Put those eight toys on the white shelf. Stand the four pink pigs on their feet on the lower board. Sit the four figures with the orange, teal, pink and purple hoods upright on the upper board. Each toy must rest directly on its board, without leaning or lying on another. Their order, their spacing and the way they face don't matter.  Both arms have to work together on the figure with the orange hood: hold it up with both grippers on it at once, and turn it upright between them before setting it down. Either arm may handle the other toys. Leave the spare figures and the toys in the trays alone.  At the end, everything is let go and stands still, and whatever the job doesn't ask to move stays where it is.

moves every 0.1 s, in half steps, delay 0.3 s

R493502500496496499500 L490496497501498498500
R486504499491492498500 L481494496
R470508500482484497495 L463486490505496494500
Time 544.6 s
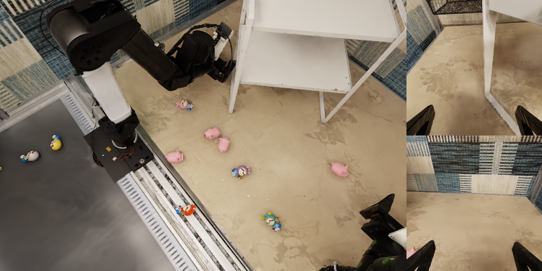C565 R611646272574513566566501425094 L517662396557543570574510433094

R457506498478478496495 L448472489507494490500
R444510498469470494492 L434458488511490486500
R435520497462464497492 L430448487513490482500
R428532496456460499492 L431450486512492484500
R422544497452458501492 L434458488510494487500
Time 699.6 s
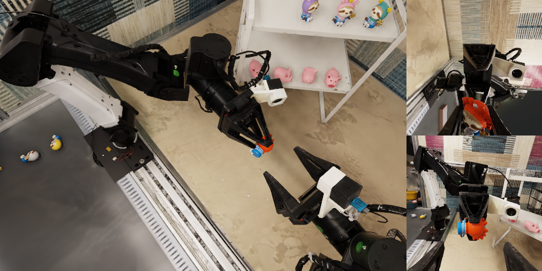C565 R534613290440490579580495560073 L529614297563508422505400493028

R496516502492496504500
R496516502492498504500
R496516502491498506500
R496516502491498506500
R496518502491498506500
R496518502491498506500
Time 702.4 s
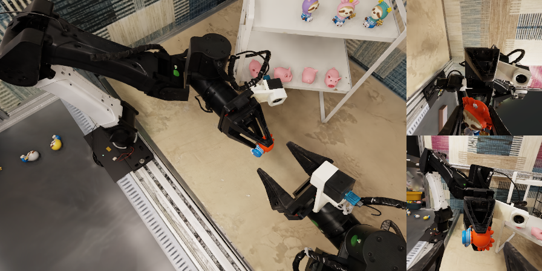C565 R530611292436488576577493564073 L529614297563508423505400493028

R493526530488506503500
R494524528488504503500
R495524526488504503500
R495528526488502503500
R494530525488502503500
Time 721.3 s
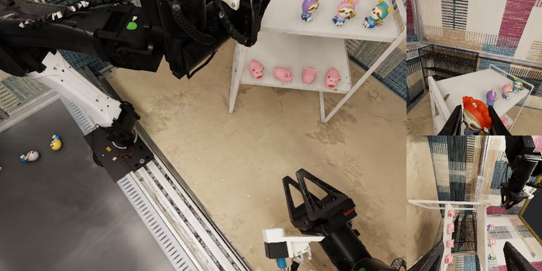C565 R539616284449488585501401487073 L525572351569499573572485432028

L510532517498500506500
L508534513497500508500
L508536513497500508500
L509538514498500509500
L508540516498500509500
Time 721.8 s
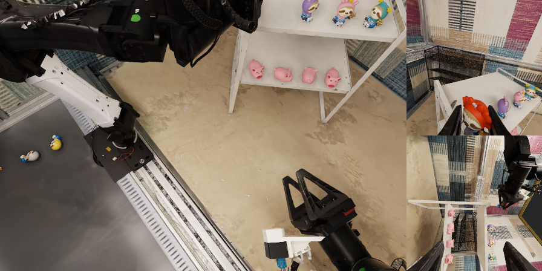C565 R539616284449488585501401487073 L525571358567498575573484434028

L509540512498500509500
L508540506498500509500
L507536500497500508500
L506534499498500506500
L503534500498498506500
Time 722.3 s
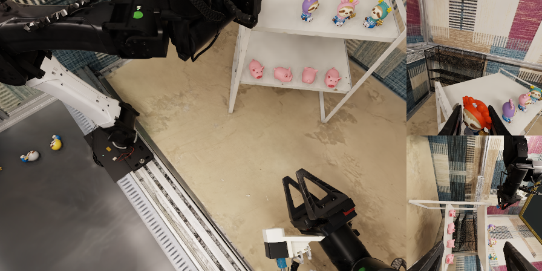C565 R539617284449489585501401487073 L525572360567498574573485434028

L502534501498498506500
L502532501498498506500
L502528501498498506500
L502528501496498505500
L500528503496498505500
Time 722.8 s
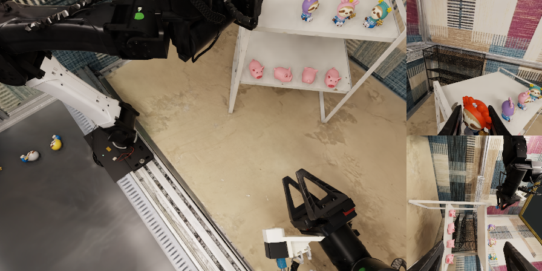C565 R539617284449489585501401487073 L526573360568499574573485433028

L500528503498498506500
L500528503498498506500
L500528503498496506500
L499528502496496505500
L499528502496496505500
L500528503498496506500
L499528502498496506500
L499528502498496506500
L499528502496496505500
L499528502496496505500
L500528503498496506500
L499528502498496506500
L499528502498496506500
L499528502496496505500
L499528502496496505500
L499528502498496506500
L520540497499498512500
L539550494501502516500
L550564493500502520500
L548566493500500520500
L534556495501500516500
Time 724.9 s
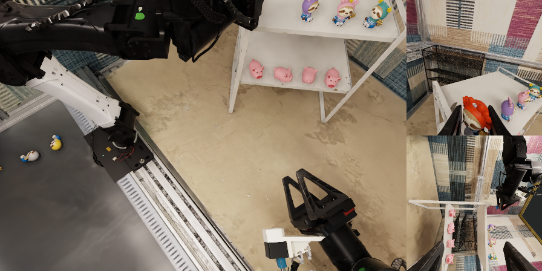C565 R539617284449488586501401487073 L528575360568500573573487432028

L520542497500498510500
L515538496498498509500
L517540498500498510500
L517544498499498512500
L520550497499498514500
